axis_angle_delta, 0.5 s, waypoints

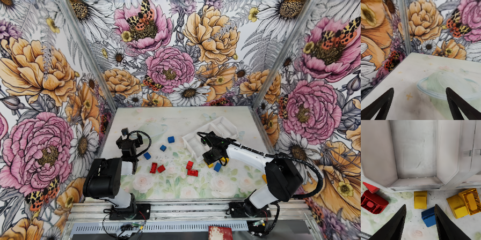R 261 -126 59, 22 12 -97, 47 -88 0, 52. L 390 359 125, 94 29 -19, 30 -95 0, 93. Camera -136 54 887, 65 -1 -76, -2 -100 0

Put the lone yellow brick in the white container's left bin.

right position: 0.0 0.0 -3.8; rotation: -0.30 0.86 -0.42 1.2; gripper: 5.2
